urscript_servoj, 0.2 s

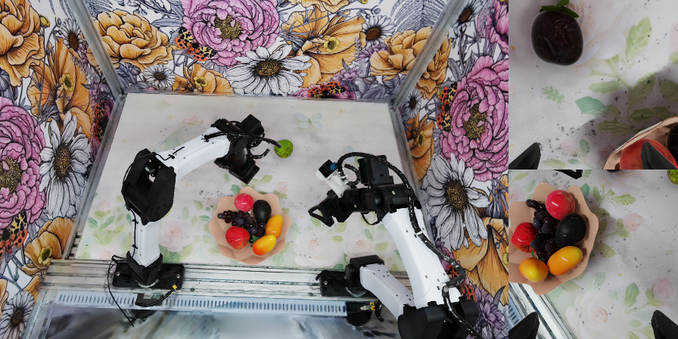R joints 9 52 50 -64 -31 -26, 178 -184 193, 26 57 -78, 71 -66 -24, 91. L joints -39 111 91 -61 -2 -6, 315 58 106, 13 -6 -99, -55 -84 -2, 83. Camera -193 10 982, 51 0 -86, 4 -100 2
servoj([0.1586, 0.9123, 0.8758, -1.1104, -0.5329, -0.4518]) # right
rq_move(9) # right
servoj([-0.6783, 1.9439, 1.5855, -1.0685, -0.0366, -0.0972]) # left
rq_move(31) # left

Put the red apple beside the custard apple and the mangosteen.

rq_move(6) # right
servoj([-0.8585, 1.6708, 1.3337, -1.0399, -0.1306, -0.3085]) # left
rq_move(30) # left
